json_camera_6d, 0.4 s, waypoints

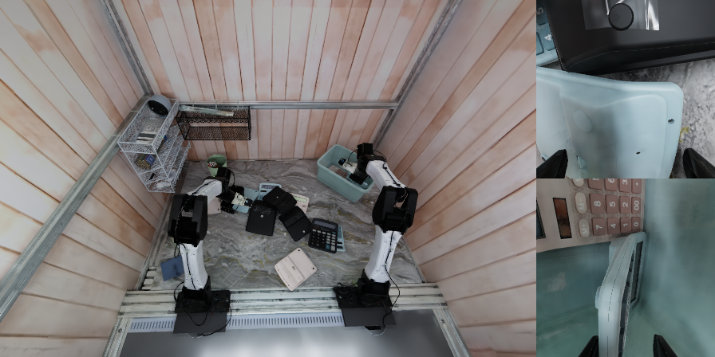R 465 -9 1015, 30 24 92, 60 -80 1, 37. L -147 124 999, 34 43 84, -34 89 -31, 86. Camera 893, 0 -63 -78
{"right": {"position": [0.465, -0.009, 1.015], "rotation": [-0.739, -0.555, 0.381, 0.605, -0.796, 0.013], "gripper": 0.037}, "left": {"position": [-0.147, 0.124, 0.999], "rotation": [0.874, 0.182, -0.451, -0.344, 0.887, -0.309], "gripper": 0.086}}

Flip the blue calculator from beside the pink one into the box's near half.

{"right": {"position": [0.458, -0.005, 0.988], "rotation": [-0.745, -0.531, 0.403, 0.599, -0.799, 0.056], "gripper": 0.038}, "left": {"position": [-0.144, 0.129, 1.004], "rotation": [0.876, 0.179, -0.448, -0.345, 0.882, -0.321], "gripper": 0.087}}
